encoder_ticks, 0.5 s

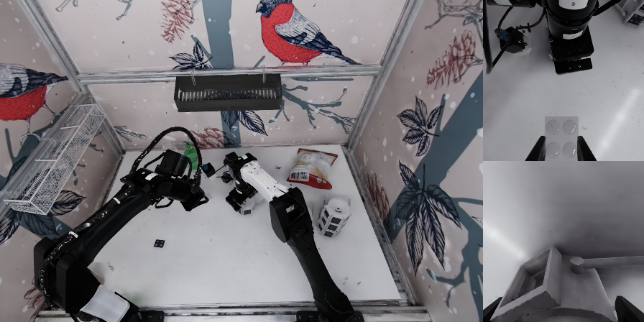R joints 33 145 132 -76 1 -14, 418 -46 36, 0 0 -100, 72 -69 0, 94. L joints -26 91 82 -50 16 24, 335 88 207, 31 -45 -83, -82 -58 1, 27. Camera -97 -62 895, 65 2 -76, 0 -100 -3
2422,3699,3546,1187,2054,1883,94,1754,3085,2984,1476,2233,2320,27

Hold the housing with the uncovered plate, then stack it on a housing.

2421,3701,3533,1192,2058,1888,95,1754,3085,2984,1475,2233,2320,23
